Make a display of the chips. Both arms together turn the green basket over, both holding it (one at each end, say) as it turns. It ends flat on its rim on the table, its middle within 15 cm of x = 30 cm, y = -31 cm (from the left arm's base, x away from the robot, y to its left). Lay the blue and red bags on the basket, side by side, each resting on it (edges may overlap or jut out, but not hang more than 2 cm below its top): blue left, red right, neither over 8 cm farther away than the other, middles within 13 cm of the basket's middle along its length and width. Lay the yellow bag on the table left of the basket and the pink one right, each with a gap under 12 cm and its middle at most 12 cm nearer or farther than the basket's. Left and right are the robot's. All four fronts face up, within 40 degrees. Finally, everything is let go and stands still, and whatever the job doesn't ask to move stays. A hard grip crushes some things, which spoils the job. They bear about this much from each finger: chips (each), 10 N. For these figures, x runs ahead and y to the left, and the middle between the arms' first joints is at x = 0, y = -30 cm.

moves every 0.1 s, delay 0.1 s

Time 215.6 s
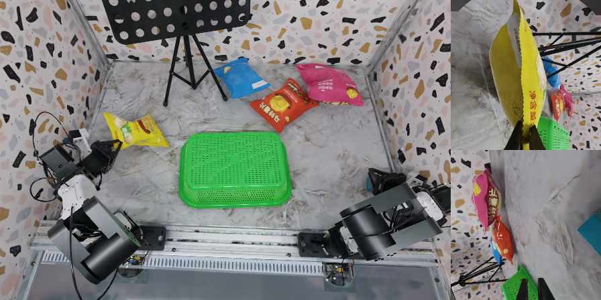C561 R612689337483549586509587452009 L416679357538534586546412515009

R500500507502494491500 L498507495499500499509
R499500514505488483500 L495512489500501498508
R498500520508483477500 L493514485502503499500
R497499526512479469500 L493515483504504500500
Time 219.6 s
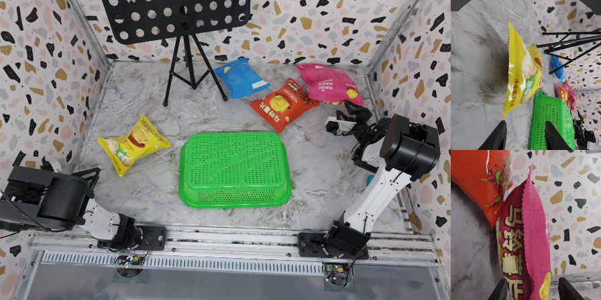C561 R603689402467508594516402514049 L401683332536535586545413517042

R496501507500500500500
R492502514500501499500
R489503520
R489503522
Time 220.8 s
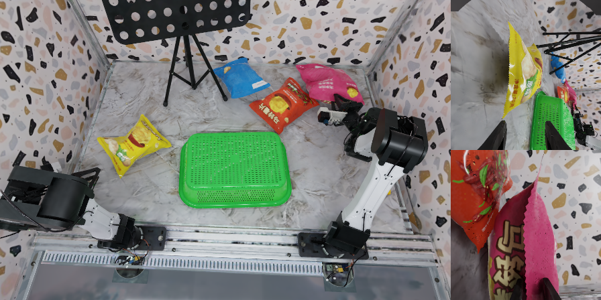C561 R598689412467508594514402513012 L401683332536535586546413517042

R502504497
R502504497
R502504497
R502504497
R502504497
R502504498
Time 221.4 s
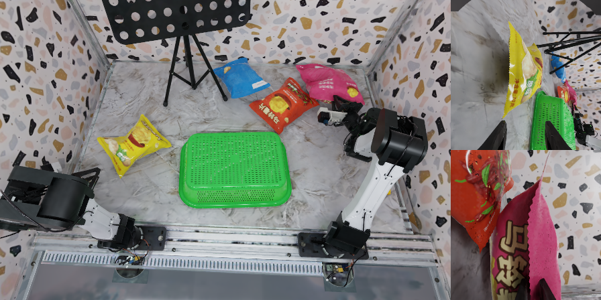C561 R598690412467508594515402513010 L401684332536536586546413517042

R503496497
R504488496
R508479491
R514471486
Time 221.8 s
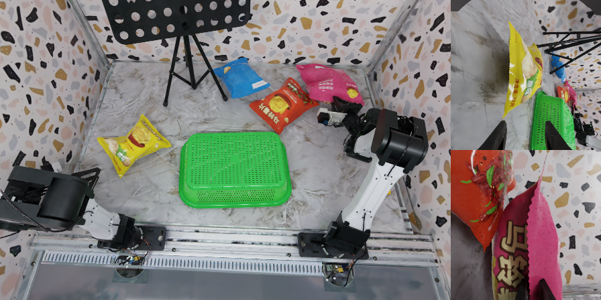C561 R599690411468510594515402516010 L401684332536536586546413517042

R516468486
R513466489504498499500
R504470494506496498500
R497474496506495498500
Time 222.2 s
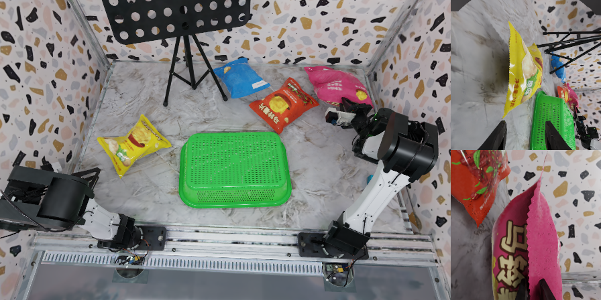C561 R605686407471514595518404519010 L401684332536536586546413517042

R494477498507495497500
R495477499507496497500
R496475499508496497500
R496474500508496497500
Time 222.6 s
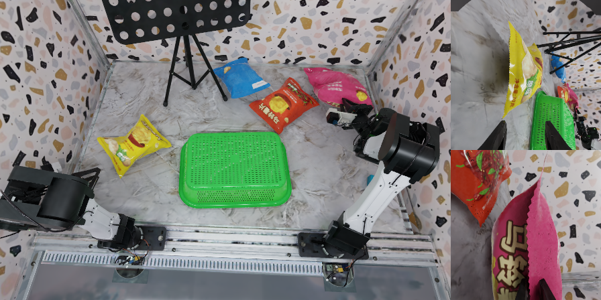C561 R604686407469514594518404520010 L401684332536536586546413517042

R497476500508497497500
R499481500506498497500
R500489501505499498500
R501495501
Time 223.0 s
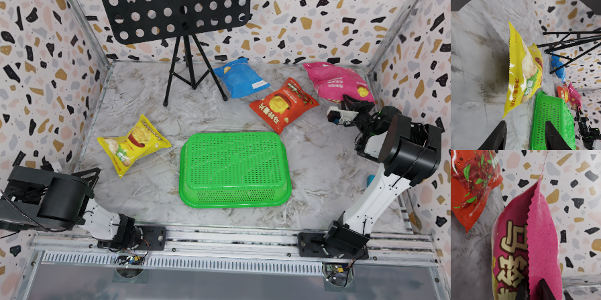C561 R603681406467510594515402515010 L401684332536536586546413517042

R502498501
R502500501
R502502501
R502502501
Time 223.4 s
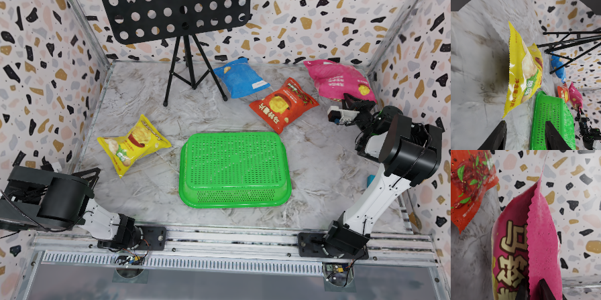C561 R603680406467508594514402513010 L401684332536536586546413517042

R501503501
R501503501
R501503501
R501503501
R501503501
R501502501
R501502501
R501502501
R501502501
R501502501
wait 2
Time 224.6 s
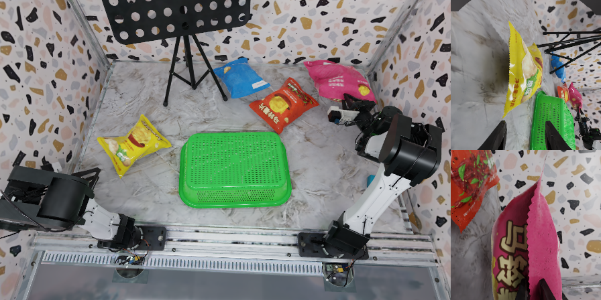C561 R603681407467508594515402514010 L401684332536536586546413517042

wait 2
R500498499497502500500
R501495497495503501500
R500491494492504501500
R499484492490504501500
R498478486486507501500
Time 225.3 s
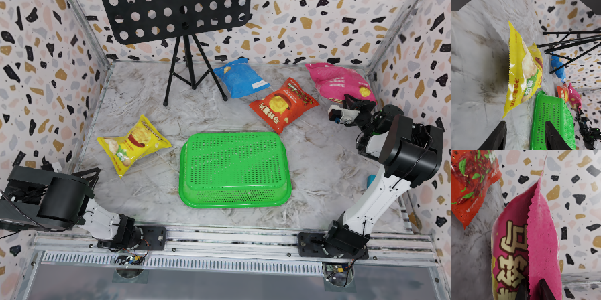C561 R605679406471513595517403519010 L401684332536536586546413517042

R498480481482509502500
R497482476477511503500
R495486473473513505500
R495487470470514506500
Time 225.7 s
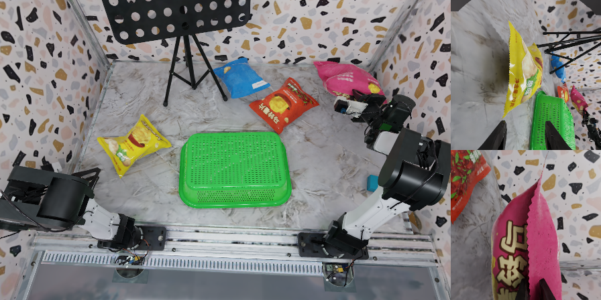C561 R606668400483529594523408533010 L401684332536536586546413517042

R496487467469516507500
R496486461467519509500
R496486456466521511500
R495487451465523515500
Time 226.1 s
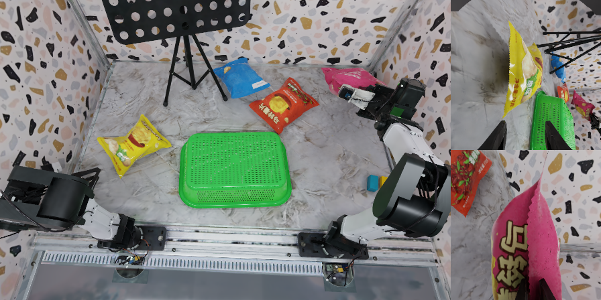C561 R606659394495548588534418546010 L401684332536536586546413517042

R496486446465526517500
R495487442465530521500
R494488438465533523500
R494490437468536525500
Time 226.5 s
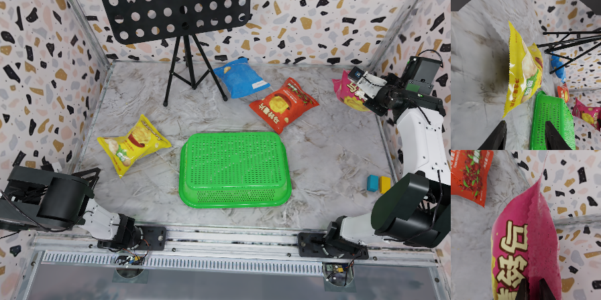C561 R607648384506568573560439552010 L401684332536536586546413517042

R495494437469538526500
R497504439472539529500
R497509440474540530500
R498512441479540532500
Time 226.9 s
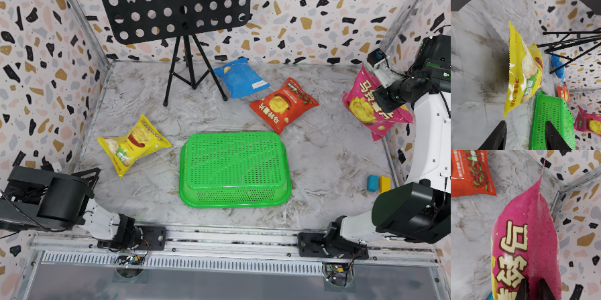C561 R607642371511582556588466533010 L401684332536536586546413517042

R500511444484541533500
R500514449489540534500
R496514453495538536500
R493519457500535538500
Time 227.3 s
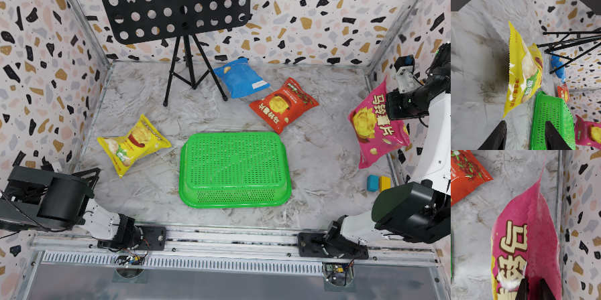C561 R612644358508589544600494494010 L401684332536536586546413517042

R491525460504533539500
R490533467508531541500
R491535475513529540500
R491537483517527540500
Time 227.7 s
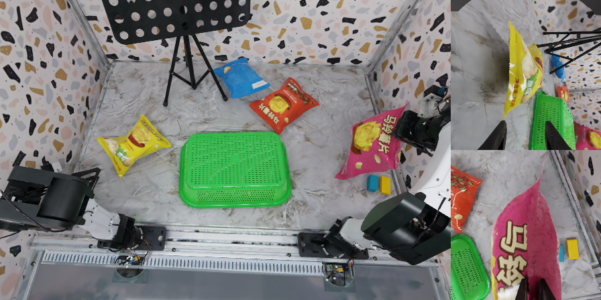C561 R614655344496587548585528456010 L401684332536536586546413517042

R491537489520525539500
R491537494523524539500
R491537497524523539500
R491536500525521538500
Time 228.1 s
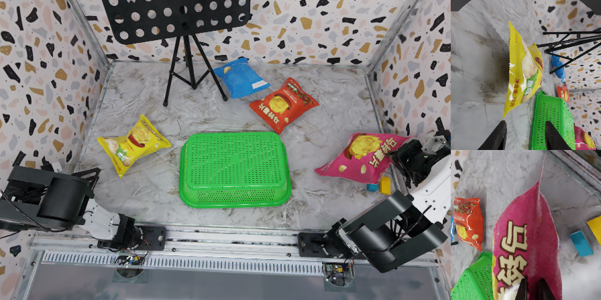C561 R616672338488575565551561440010 L401684332536536586546413517042

R491536501525519537500
R489532502521514531500
R489528503518509526500
R490522505513503516500
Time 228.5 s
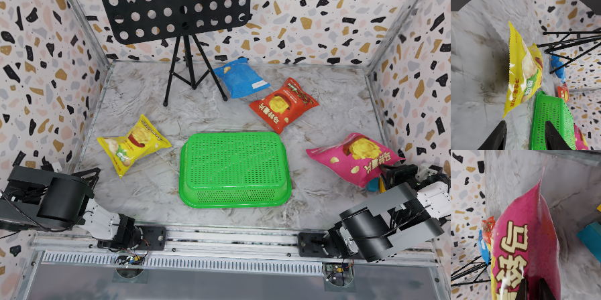C561 R616684337485556582517583447010 L401684332536536586546413517042

R489522503509501511500
R488515501506499508500
R487509499503499506500
R487506498501499505500
